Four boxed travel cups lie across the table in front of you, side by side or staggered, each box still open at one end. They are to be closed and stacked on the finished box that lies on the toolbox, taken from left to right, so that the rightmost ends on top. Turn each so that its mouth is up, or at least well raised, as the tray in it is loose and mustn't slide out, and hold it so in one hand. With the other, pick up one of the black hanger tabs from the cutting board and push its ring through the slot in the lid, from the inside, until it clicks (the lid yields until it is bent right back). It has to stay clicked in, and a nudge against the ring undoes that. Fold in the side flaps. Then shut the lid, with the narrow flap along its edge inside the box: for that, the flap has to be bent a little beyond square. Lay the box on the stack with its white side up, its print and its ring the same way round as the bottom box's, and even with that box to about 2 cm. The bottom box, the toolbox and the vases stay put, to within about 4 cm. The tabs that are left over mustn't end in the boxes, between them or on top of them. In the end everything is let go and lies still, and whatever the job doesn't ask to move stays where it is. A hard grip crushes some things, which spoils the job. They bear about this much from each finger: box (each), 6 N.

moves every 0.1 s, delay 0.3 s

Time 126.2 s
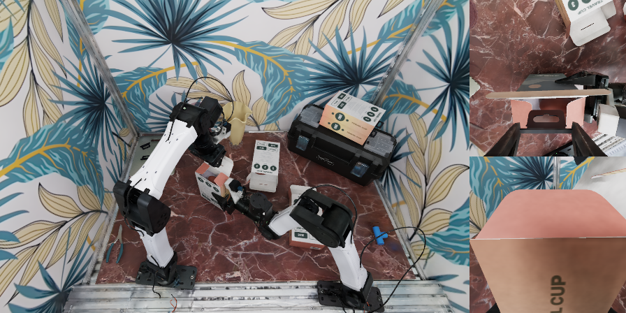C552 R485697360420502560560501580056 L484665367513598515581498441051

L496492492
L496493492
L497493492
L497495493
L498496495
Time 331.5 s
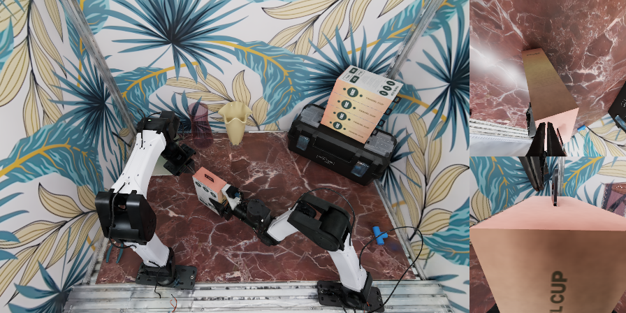C552 R483698355420502559560500580055 L466675363535593506564471571001

R516484532465502520500 L476472495523536513500
R514483533464503521500 L476471496523537513500
R512482532464503522500 L477470496523538514500
R510481530464504522500 L477471497523537513500
R509479529465504522500 L478471497523536513500
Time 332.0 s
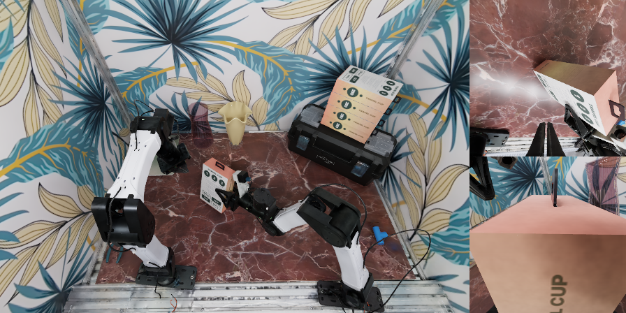C552 R490697363420508559558534574055 L460673363527596511588471537001

R507472523468504521500 L481472497520530511500
R506466519470504521500 L485474498518526509500
R505450507473504521500 L490478498514517506500
R504436499475504522500 L492480498511510504500
R504425492477505522500 L494480498510505502500
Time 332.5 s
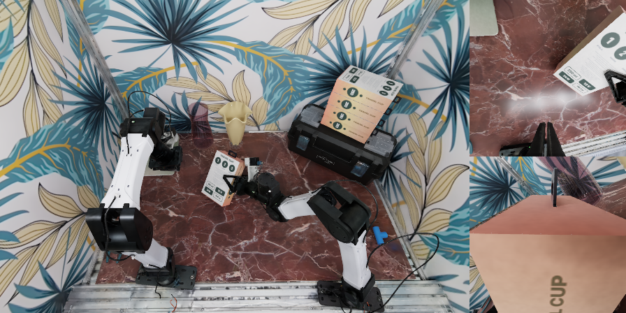C552 R496697374422518560553571546055 L453669362521596518598480494001

R505419489478506522500 L494481497509503502500
R511423491480508520500 L495481497509502501500
R515429493481510518500 L495481496508501501500
R524434498484513516500 L496483497507500500500
R531436504487517514500 L498489499504500500500
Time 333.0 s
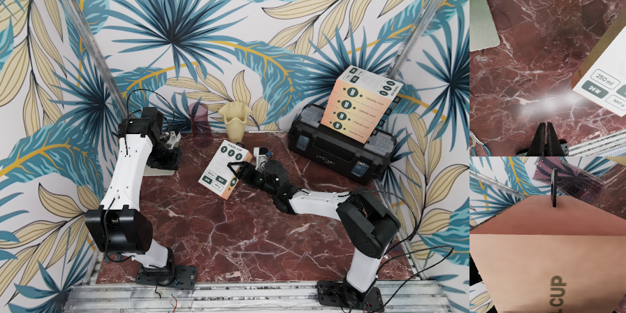C552 R500678372422519559537591520055 L452669363520596520597484481001

R543437512493521512500 L499494501
R553437519497525510500 L500497501
R562437525501528508500
R565437526502529508500
R565436525504529507500
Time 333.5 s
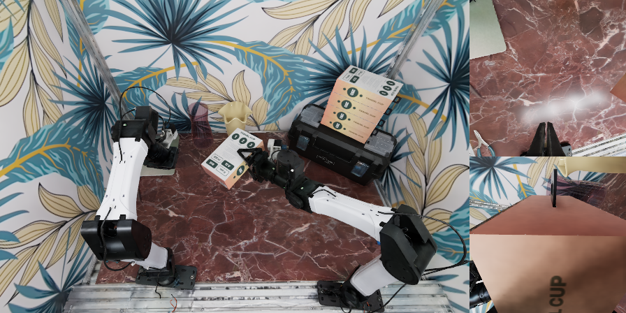C552 R509658370428518567525597501055 L451664362519594527597486480001

R566435523504529507500
R567435522505529507500
R568435520505530507500
R569435518505529507500
R569436517505529507500
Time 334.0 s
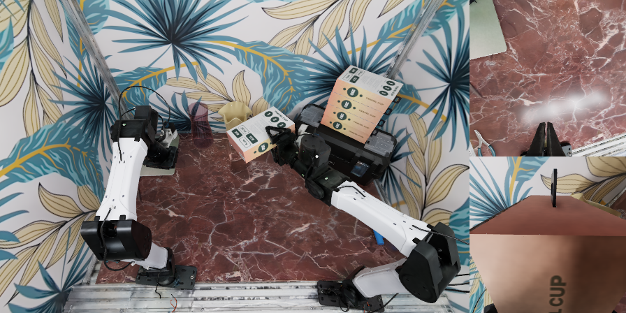C552 R531641379452514587520598495055 L451664362519594527597486480001

R570436516506529507500
R570438515506529507500
R568443516505529506500
R566450518503529506500
R566455518502529506500
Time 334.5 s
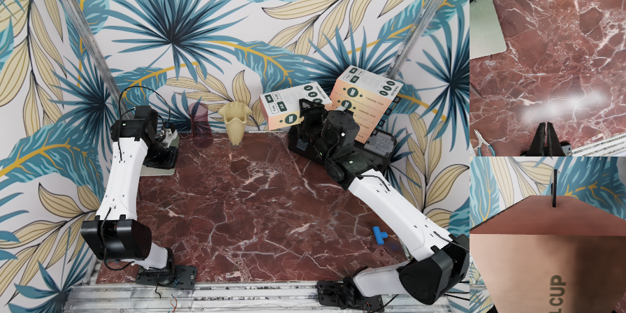C552 R556620388483507598515599496055 L451664362519595526597486480001

R566458517501528506500
R565466516502528506500
R563474515502527505500
R558488515501525505500
R554496516500524505500
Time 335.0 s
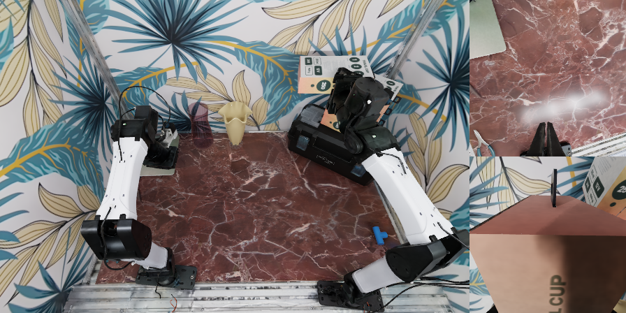C552 R580601396516501599509600498055 L451664362519594526597486480001

R553502516500523506500
R553503515501523506500
R549505514503521506500
R544507512503518505500
R532510511504513504500
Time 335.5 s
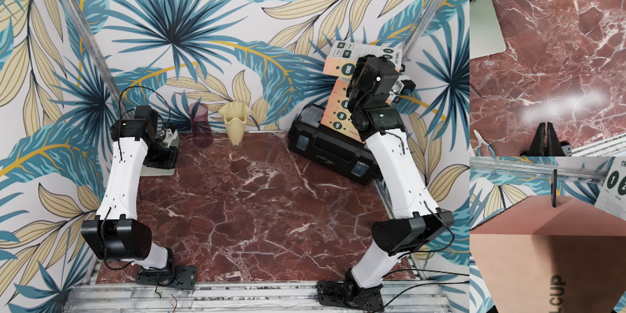C552 R601598405543502590505600495055 L451664362519594526597486480001

R524510510505508504500
R515502505506505503500
R509496502506504503500
R505491500507503503500
R504491499506503503500
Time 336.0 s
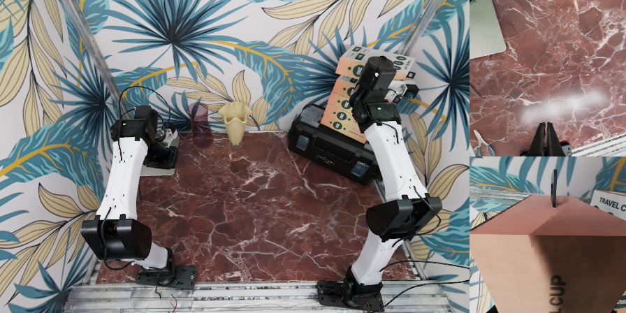C552 R614606411557505582502600492055 L451664362519594526597486480001

R504491499506503503500
R504492499505503502500
R503492499505503502500
R503492498504502501500
R502492497503501501500
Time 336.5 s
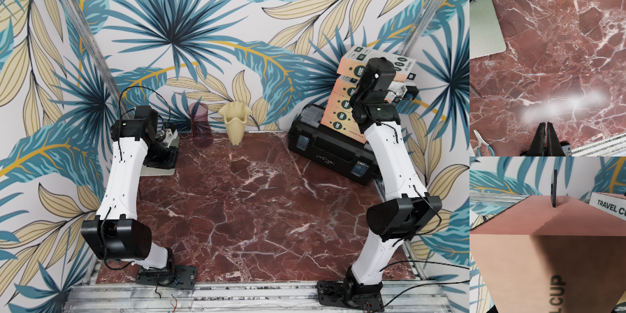C552 R615606412558505581501600493055 L451664362519594526597486480001

R501494497
R501496498
hold
hold
hold
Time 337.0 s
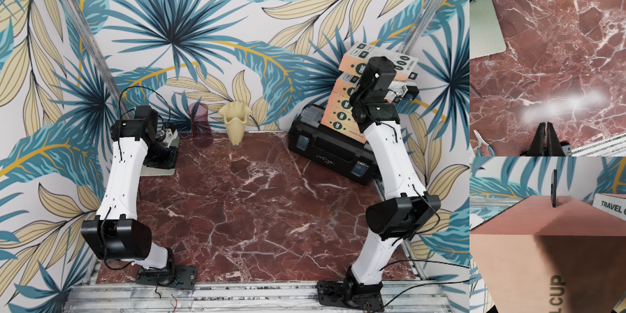C552 R616605412559502580500600497055 L451664362519594526597486480001

R499508498
R499516497
R497524495498499501500
R497523491
R496510488
R495500486504499501500
R494500488
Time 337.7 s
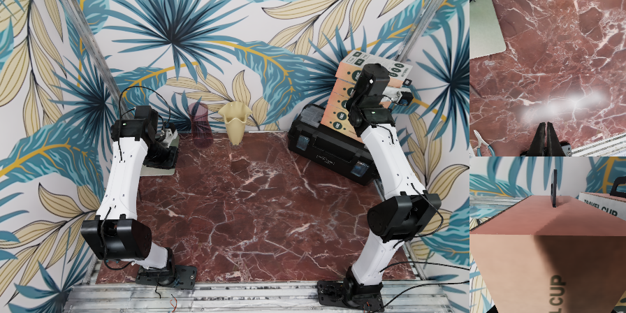C552 R616613413560506580499600493055 L451664362519594526597486480001

R495503489
R495502491
R495501492
R495500493
R495500494
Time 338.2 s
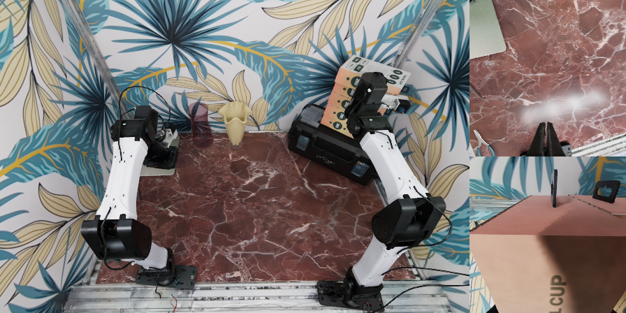C552 R616616410560504580498600496055 L451664362519594526597486480001

R495500494
R496500495
R497500496
R499500498
hold
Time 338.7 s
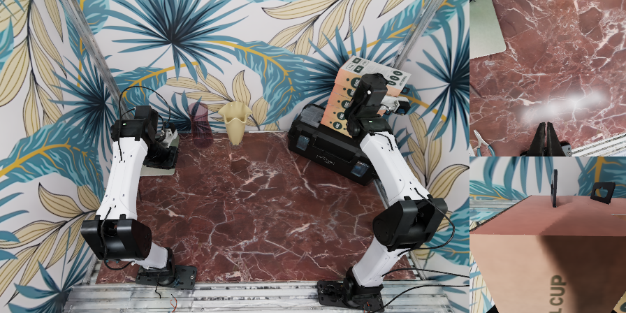C552 R615616409560504580498600496055 L451664362519594526597486480001

hold
hold
R500501500500500499534
R500501500500500499534
R500501500499500499518
